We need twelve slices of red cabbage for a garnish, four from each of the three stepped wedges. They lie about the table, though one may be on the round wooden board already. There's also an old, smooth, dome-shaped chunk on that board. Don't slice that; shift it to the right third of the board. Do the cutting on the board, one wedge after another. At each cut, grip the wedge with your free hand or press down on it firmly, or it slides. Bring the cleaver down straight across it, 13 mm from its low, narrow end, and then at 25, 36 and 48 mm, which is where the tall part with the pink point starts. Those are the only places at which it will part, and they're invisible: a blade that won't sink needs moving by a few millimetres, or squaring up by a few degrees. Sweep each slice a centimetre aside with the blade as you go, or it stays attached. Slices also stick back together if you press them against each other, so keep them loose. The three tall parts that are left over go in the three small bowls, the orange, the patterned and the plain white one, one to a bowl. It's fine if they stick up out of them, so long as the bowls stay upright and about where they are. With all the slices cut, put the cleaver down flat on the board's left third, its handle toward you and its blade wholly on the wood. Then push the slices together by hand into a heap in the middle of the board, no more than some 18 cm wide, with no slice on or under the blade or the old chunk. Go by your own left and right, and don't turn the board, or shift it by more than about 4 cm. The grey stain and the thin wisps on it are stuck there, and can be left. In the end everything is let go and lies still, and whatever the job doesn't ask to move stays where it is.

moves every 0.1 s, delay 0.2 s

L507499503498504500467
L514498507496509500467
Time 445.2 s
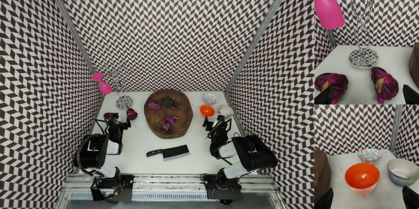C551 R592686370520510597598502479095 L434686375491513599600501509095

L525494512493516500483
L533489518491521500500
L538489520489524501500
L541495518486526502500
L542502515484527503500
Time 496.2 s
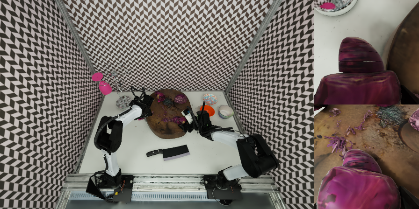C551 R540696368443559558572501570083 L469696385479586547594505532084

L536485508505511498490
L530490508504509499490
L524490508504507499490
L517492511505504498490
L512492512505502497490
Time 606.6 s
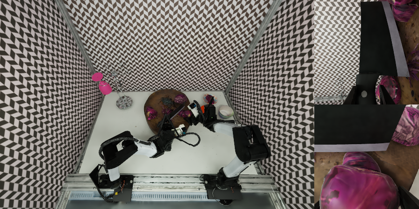C551 R552697382443555561572498569082 L515675362509508599500600492031

L508485498
L506486500
L504487502
L503487502
L503486503
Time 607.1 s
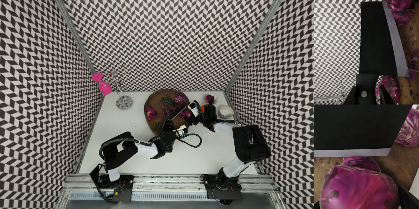C551 R552696382443555561572497569082 L516674360509508599500600492031

L503487503
L502488502
L500491501
L499494500
L499495500
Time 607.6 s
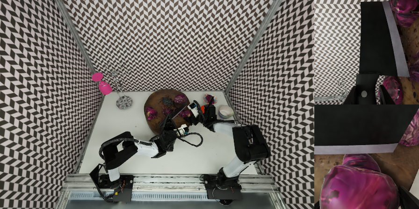C551 R552697382443555561572497569082 L517673361509508599500600492031

L499496500
L500497500
hold
hold
hold
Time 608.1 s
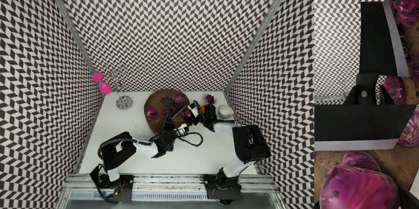C551 R552697382443555561572497569082 L517671361509507599499600493031

hold
L500506500
L500511500499500501490
L500519500
L500526500
L500533500498500502490
L499540500497500503490
L497542499496500504490
L496543498496500503490
L497540498496501503490
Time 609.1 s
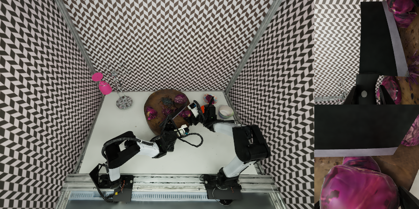C551 R552697382443555561572498569082 L518675361509507599499600493031

L497539497496501504490
L497534497496502506490
L497531497496502506490
L493525500496502506490
L490522503496502506490
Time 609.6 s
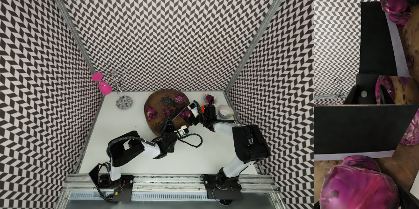C551 R552697382443555561572498569082 L518679361508507599502600493031

L487514506497502505490
L485505508498502504490
L482498510499500504490
L480494511499499503490
L479495511499498503490
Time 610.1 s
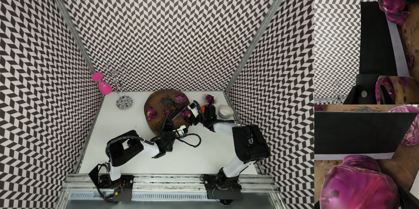C551 R552697382443555561572498569082 L517679363510508599501600492031

R500501498 L482499509
R500501498 L496497498499502503490
R500501498 L509494488499503503490
R500501498 L514496483499503503490
R500501498 L516498483499503502490
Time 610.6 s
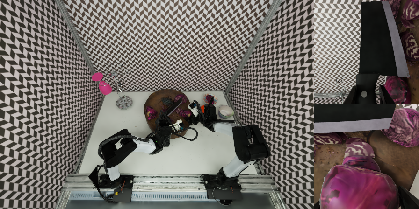C551 R551696382443555561572497570082 L511672367506506600502600493031

R500501498 L513499488
L507501492
L505501494
L505501493
L505502494
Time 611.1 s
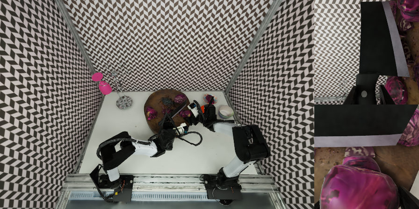C551 R551697382443555561572498570082 L517670362510507599500600493031

L505504495
L505505495
L504506497
L503506498
L502507499
